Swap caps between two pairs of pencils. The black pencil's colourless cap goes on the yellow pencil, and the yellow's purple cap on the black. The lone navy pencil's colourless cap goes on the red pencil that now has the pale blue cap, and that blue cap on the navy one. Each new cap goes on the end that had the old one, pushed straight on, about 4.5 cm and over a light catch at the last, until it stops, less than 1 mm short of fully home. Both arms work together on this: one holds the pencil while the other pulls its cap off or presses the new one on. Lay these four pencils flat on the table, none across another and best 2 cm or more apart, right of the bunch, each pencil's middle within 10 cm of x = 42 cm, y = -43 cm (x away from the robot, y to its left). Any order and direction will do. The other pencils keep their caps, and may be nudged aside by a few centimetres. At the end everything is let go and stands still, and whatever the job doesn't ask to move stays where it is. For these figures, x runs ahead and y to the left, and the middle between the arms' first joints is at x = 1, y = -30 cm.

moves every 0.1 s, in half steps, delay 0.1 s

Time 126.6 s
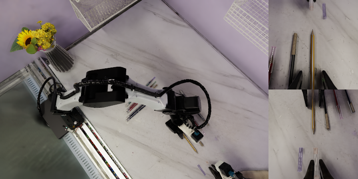C573 R578685229460571558582501557009 L556692260538572442417500444030

L499500502500500500470
L499500502500500500470
L500500500500500500489
hold
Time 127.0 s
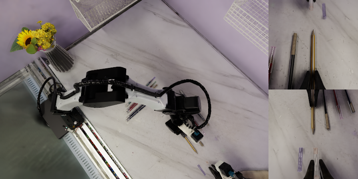C573 R578685229460571558582501557009 L556692259538572442417499444006

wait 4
R500502503 L500492500
R499502504 L500486500
R499502504 L502482501
R498504506 L502476501
R498504506 L502470501
R501504506 L504468501
R501502506 L504470501
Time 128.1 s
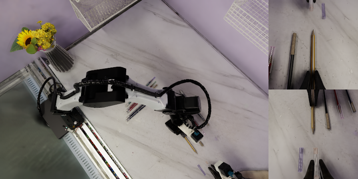C573 R578686229459571558582501557009 L555692259538572441417498445006

R501500506 L506470502
R501500506 L507470501
R501500506 L507470501
R501500506 L509470502
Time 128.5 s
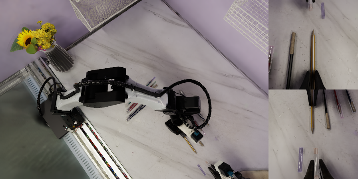C573 R578686229460571558582501557009 L555692259537572441417498445006

R499500504 L509470502
L509472502
L507476501
L507480501
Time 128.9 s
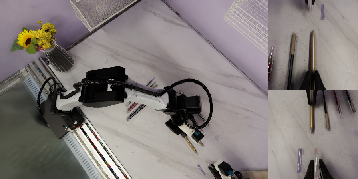C573 R578686229460571558582500557009 L555690259536572441417497445006

L506484502
L504492501
hold
hold
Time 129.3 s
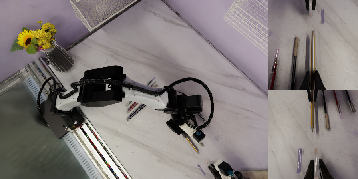C573 R578686229460571558582500557009 L556688259538572441417499445006

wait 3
R494502508
R487504516
R485504519
R489502520
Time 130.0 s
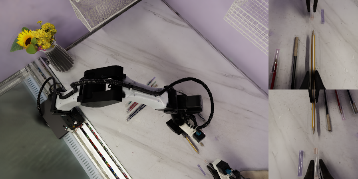C573 R576687230459571557582501557009 L556688259538572441417499445006

R499500514
R499498514
R497498516
R496498515
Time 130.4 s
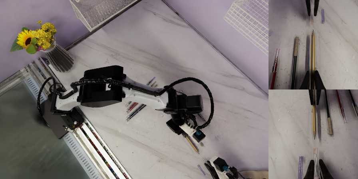C573 R575687232460572557582501558009 L556688259538572442417499445006

R495498516
R495498516
R497498513
R501498508
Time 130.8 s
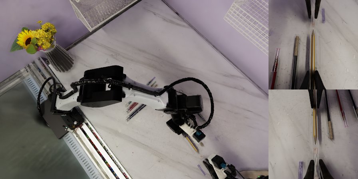C573 R573687234460572557582501558009 L556688260538572442417499444006

R502500504
R503500503
R503500503
R503500503
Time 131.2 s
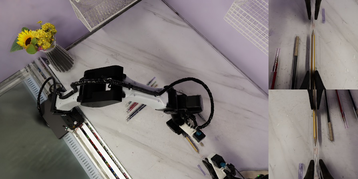C573 R573687235459572557582501557009 L556688260538572442417499444006

R503500503
R503500503
hold
hold
hold
